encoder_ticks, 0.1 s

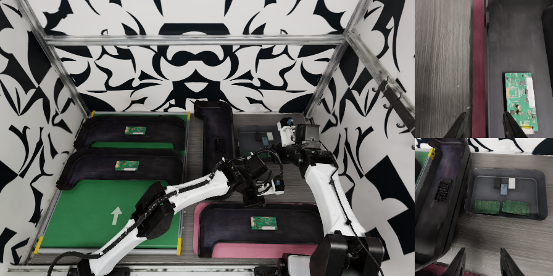R joints -5 78 66 -38 -13 -7, 373 -298 217, 65 17 -74, 16 -98 -9, 37. L joints -59 145 130 -44 18 24, 246 -252 73, -5 -57 -82, -100 2 5, 37. Camera -104 -43 911, 61 -1 -79, -1 -100 1
1994,2932,2803,1611,1895,1970,37,1374,3701,3532,1553,2255,2326,37

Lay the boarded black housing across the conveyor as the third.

1994,2932,2803,1611,1895,1970,36,1370,3717,3526,1567,2251,2324,36
